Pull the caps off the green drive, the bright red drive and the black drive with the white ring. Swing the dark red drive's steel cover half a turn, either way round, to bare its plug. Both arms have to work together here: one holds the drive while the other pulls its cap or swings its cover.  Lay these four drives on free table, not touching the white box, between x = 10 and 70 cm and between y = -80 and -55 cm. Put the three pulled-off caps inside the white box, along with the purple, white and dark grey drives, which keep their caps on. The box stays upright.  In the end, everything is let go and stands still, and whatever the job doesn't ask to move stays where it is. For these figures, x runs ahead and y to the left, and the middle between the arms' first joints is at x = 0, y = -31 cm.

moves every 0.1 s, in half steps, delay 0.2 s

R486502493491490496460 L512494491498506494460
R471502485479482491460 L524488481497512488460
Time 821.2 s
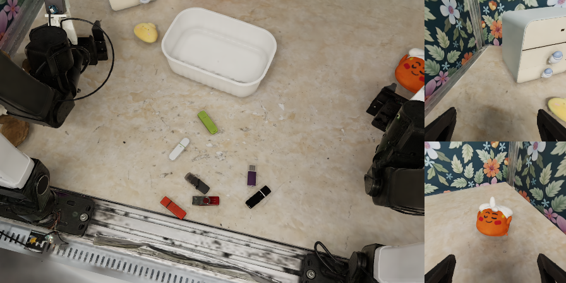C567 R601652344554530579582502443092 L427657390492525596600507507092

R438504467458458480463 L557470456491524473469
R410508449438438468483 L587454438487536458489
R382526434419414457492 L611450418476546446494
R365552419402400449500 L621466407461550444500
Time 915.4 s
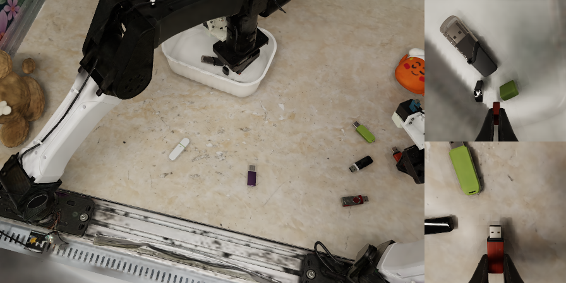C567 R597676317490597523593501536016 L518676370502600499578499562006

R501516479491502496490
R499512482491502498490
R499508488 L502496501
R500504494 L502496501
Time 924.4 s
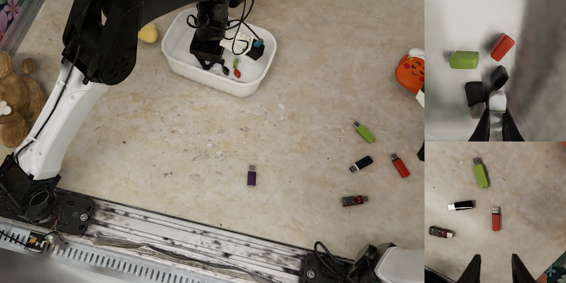C567 R597653314492598519594501535034 L497677376491599493476492403014

L501502496
hold
hold
hold
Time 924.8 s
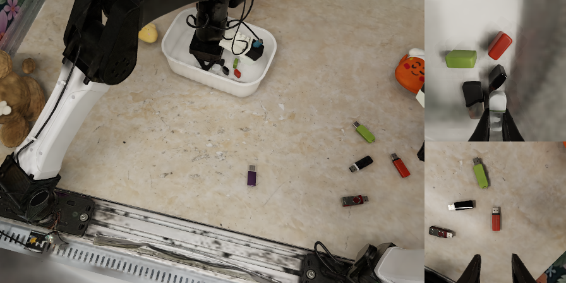C567 R597653314492598519594501535034 L496677376491599492476490403014

hold
hold
L500496500500500500515
L500492500500500500515
R481502499499502502500 L500478500503500497518
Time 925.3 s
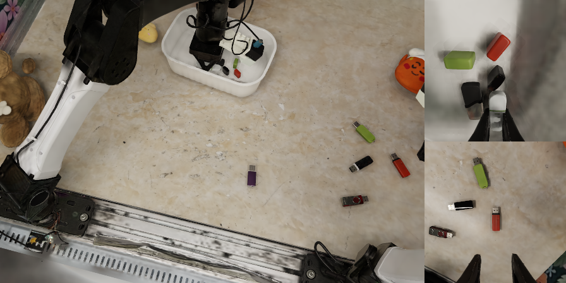C567 R597653314492598519594501535034 L496677376491599491476490403015

R462506497495506505500 L500466500505500497506
R415514497489514507500 L499436498510500491500
R375516497485524506500 L498404499513500486500
R348520494482534503500 L496366499520500480500
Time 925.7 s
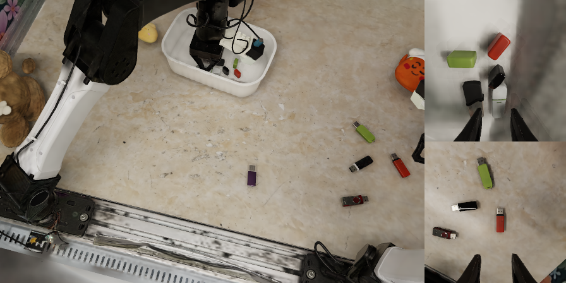C567 R593655314490598517594503535034 L497676376491599492476490403033

R345522493480544501500 L496342501525500477500
R347524492481554497500 L482328494525496477500
R350526495482558492500 L469326492525494477500
R349528500486562487500 L447362485519490485500
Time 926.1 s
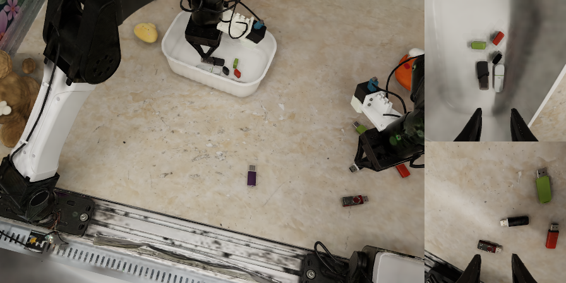C567 R566659313487599506595510531034 L497660376500600500476500403033

R351530506490564486500 L431396483513486488500
R354532511498564484500 L398460475502480499500
R355524523506564484500 L376506474493474506500
R379516533513556488500 L357534473490468509500
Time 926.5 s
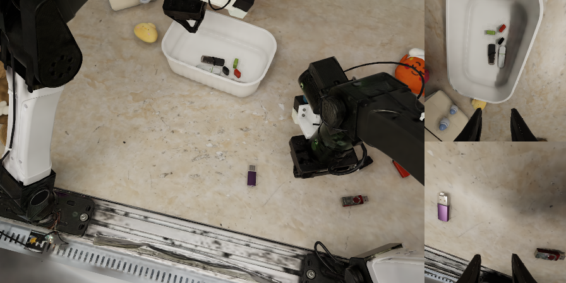C567 R540665309493600494599508515034 L489640375508599509480510403033

R402512536516550492500 L352538478493464506500
R444516533515538496500 L374540483497468503500
R475518529514526496500 L394542488502472499500
R489512528512516499500 L442540499506484498500
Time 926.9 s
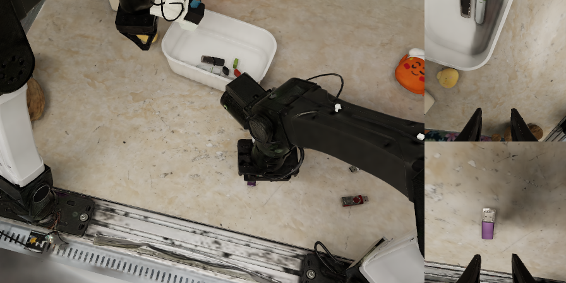C567 R522670309498600494600502498034 L467646369499600499494499400033

R496506524510510497500 L474538503509492496500
R498504517510506497500 L499518511513498495500
R500502515507504496500 L505502511513500495500
R502502514507502496500 L509490510513502495500
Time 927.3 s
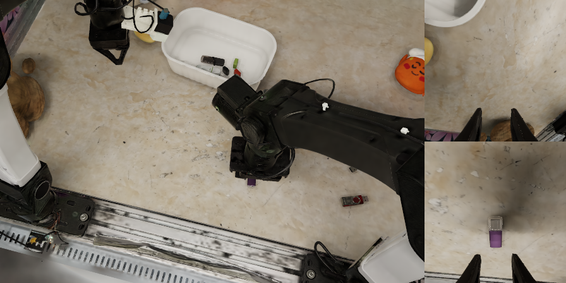C567 R519672311498600497599501488034 L452655366496600493508494400033

R501502512507502496500 L506488507511502495500
R501500510505502497500 L505488503509502496500
R500500508 L504488501510502497500
R499500504 L504490499508500498500
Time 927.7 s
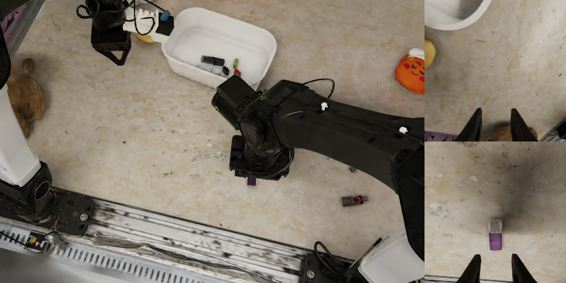C567 R520672312499600498599501487034 L452656367497600496507496400033

R499498502 L500494500
R497496503
R497496503
R497496503
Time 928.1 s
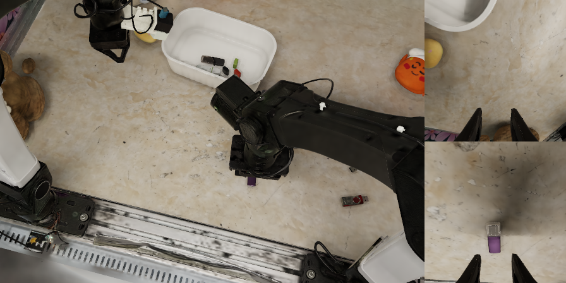C567 R520673312500600499599499486034 L452654368499600499507499400033

R497496503
R497496503
R498498501
R498498501
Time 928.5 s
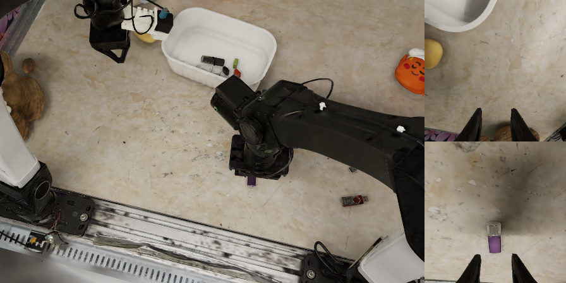C567 R520673312500600499599500486034 L452655368499600499507499400033

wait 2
R500510500500498500500
R499520502
R500532500500496500500
R501542498
R505544495
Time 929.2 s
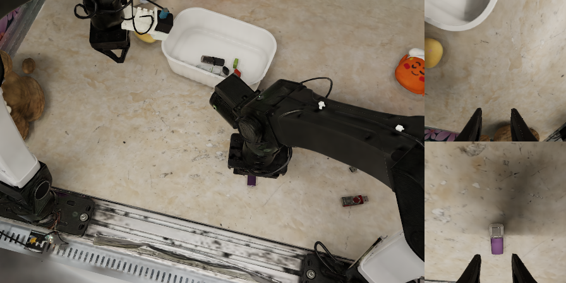C567 R519673314500600500599500486034 L452655368498600500507500400033

R508542492
R510536489497496497500
R513532486495496495500
R514528484492496494500
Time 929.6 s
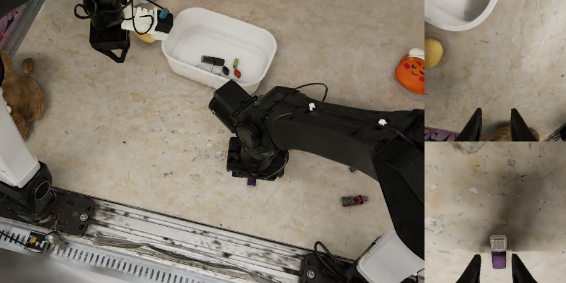C567 R519677314500600500599500486034 L452655368498600500507500400033

R518524481492496494500
R516518481495496495487
R516516483495496495487
R516516483495496495492
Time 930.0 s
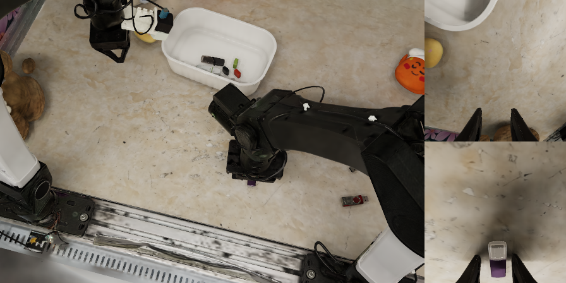C567 R519680313501600499599499486034 L452655368498600500507500400033

R516516481495496495500
R516516481495496495500
R516516483495496495500
R516514483495496495479
R516512481495496495479
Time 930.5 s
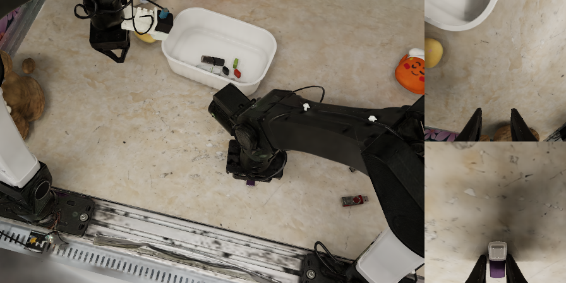C567 R519680313500600499599500486021 L452655368498600500507500400033

R512488489498498499485
R503466497502498501485
R500444523505498503485
R494420549508498506490
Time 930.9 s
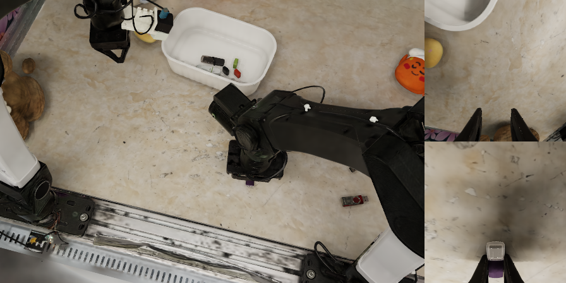C567 R519680313500600499599500487016 L452655368498600500507500400033

R482402600515500511490
R480396629518500514490
R482406639518498512490
R487424634515496509490
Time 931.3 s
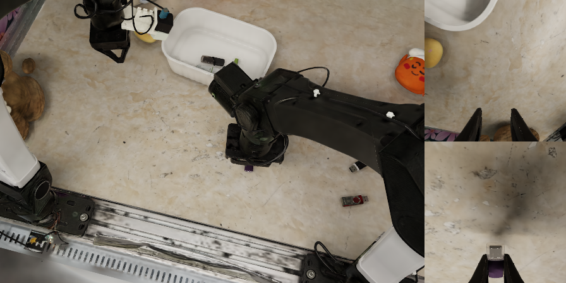C567 R517670322497600504599503487016 L452655368498600500507500400033

R490436620512494505490
R489438617512494505490
R485440619514496507490
R485444626516496506490
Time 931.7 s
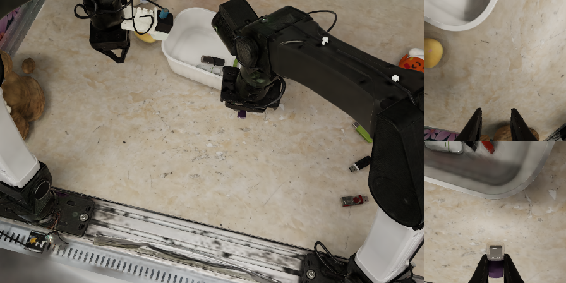C567 R514658345492599513599510487016 L452655368498600500507500400033

R485466634516498506490
R485486642516498504490
R487536627511498501490
R491578608506498500490
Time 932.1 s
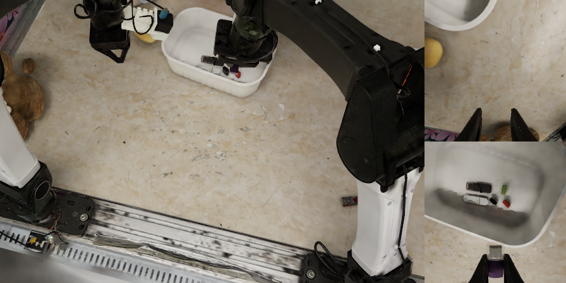C567 R510650366488597522598514489016 L452655368498600500507500400033

R497602567501498498490
R496604549502498499490
R495568536506498500490
R498544532509500502490
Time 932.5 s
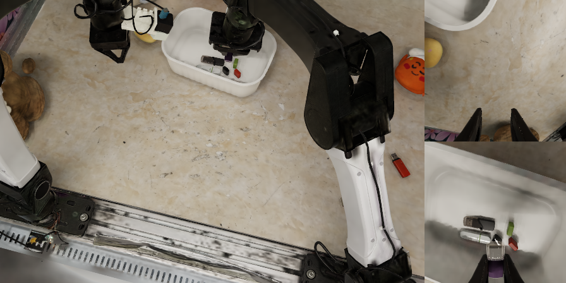C567 R509665380490597521599512489016 L452655368498600500507500400033

R499518527509500504490
R500506523509500502490
R501502520507500502490
R505502517
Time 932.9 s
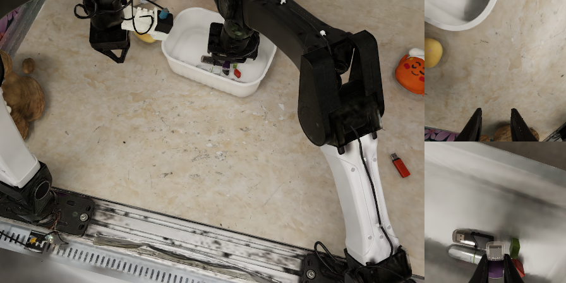C567 R508673381490597521599512490016 L452655368498600500507500400033

R504502515
R504502514
R505502511
R504504509
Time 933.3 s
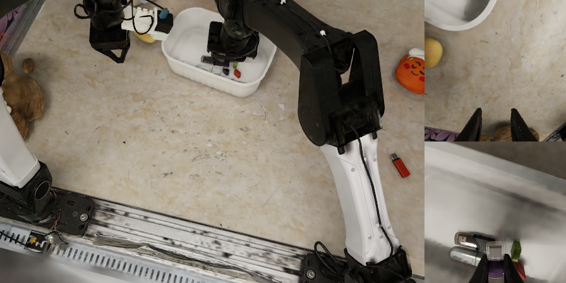C567 R508672382489597523599513491016 L452655368498600500507500400033

R502502506
hold
hold
hold
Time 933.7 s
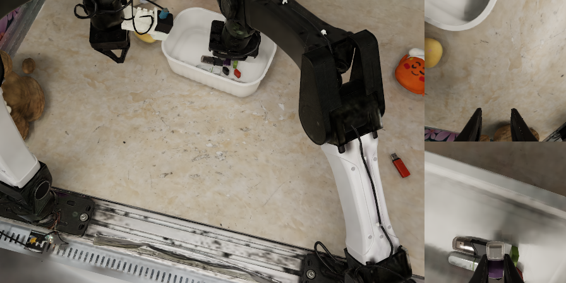C567 R508673384489597524599513490016 L452655368498600500507500400033

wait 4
R500494500500500500514
R500490500500500500514
R500478500500500500512
R500466500
R508432482
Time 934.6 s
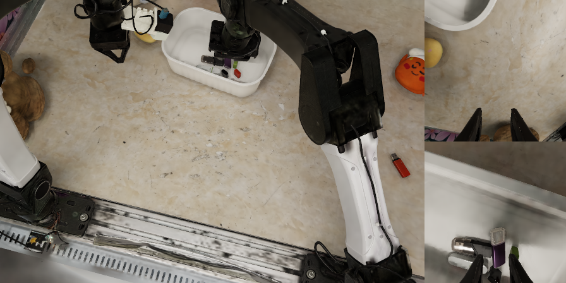C567 R508673384489596524599513490028 L452655368498600500507500400033

R517404463
R534388423498500499521
R546364399502500501522
R550370390505500503512
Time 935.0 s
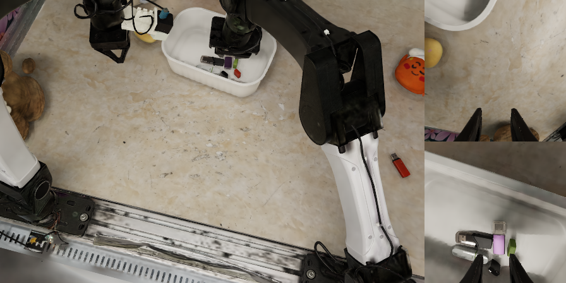C567 R509669382490597522599512490034 L452655368498600500507500400033

R544390400507500504500
R532432426
R523464445
R511480470
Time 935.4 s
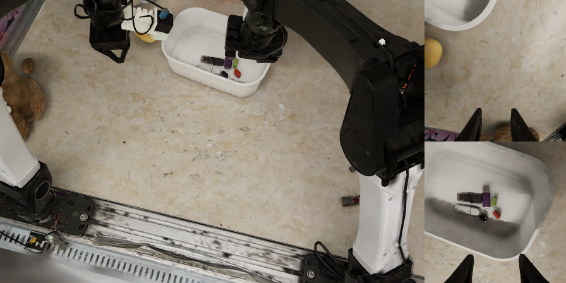C567 R517651366490597523599513490050 L452655368498600499507500400033

R504482483
R501476489
R501476489
R502476491
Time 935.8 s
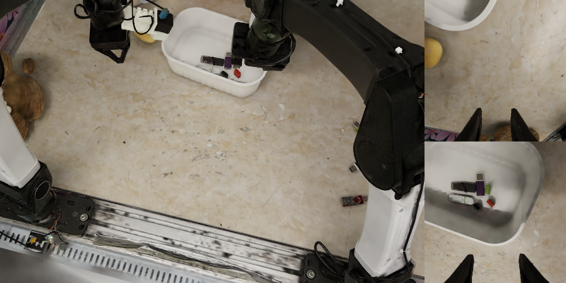C567 R519651362491597522599512490050 L452655368498600499507500400033

R502476491
R500476494
R499482496
R499494496
R499504496
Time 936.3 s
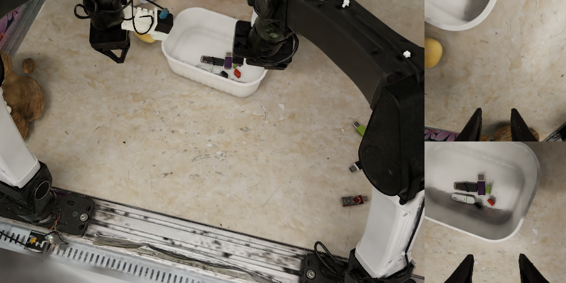C567 R519648361490597524599513490050 L452655368498600499507500400033

R499506498
hold
hold
hold
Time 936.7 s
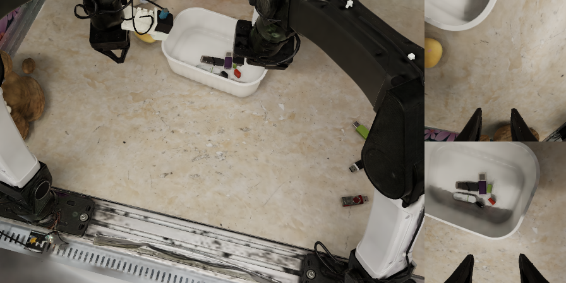C567 R519647361489596524599514491050 L452655367498600499507500400033

hold
hold
hold
hold
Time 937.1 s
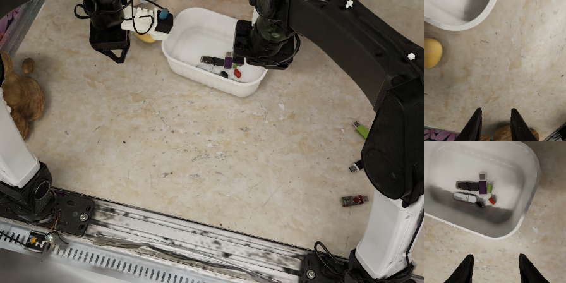C567 R519647361489596524599514491050 L452655367498600499507500400033

hold
hold
hold
hold
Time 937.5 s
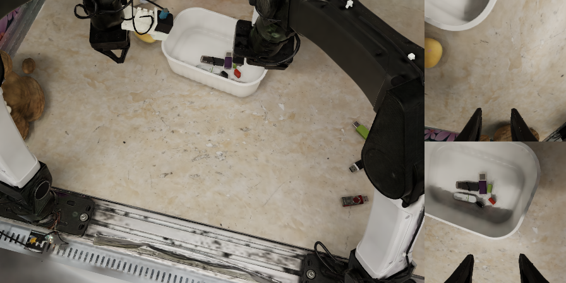C567 R519647361489596524599514491050 L452655367498600499507500400033

hold
hold
hold
hold
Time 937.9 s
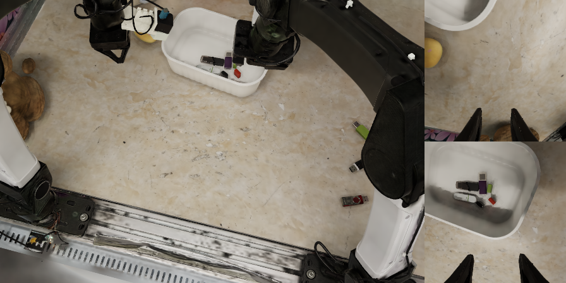C567 R519647361489596524599514491050 L452655367498600499507500400033

done
